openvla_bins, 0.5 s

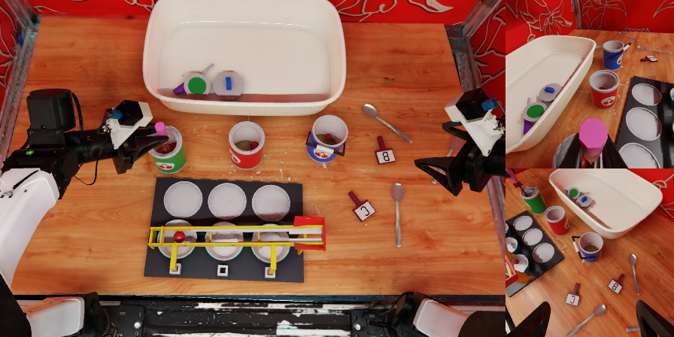R 304 -38 671, -61 -22 76, 65 -69 32, 81. L -174 -63 755, 82 -21 53, 38 89 -24, 16. Camera 860, 3 -37 -93

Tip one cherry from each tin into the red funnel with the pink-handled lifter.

128 128 128 128 128 128 239 128 121 111 128 128 128 0
